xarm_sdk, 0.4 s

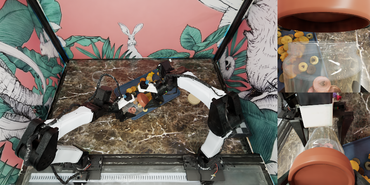R 268 -13 185, -21 76 -62, 98 21 -7, 83. L 250 58 128, 22 -81 -54, -96 -27 1, 82. Camera -139 8 871, 55 1 -83, 0 -100 -2
right.set_servo_cartesian([268.2, -12.9, 184.8, -173.7, -51.3, 97.3])
right.set_gripper_position(753)
left.set_servo_cartesian([249.8, 57.9, 128.4, 179.0, -57.5, -73.8])
left.set_gripper_position(749)

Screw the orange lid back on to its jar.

right.set_servo_cartesian([267.5, -4.5, 170.5, -173.1, -51.0, 96.6])
right.set_gripper_position(384)
left.set_servo_cartesian([249.8, 57.9, 128.5, 179.2, -57.5, -73.9])
left.set_gripper_position(376)
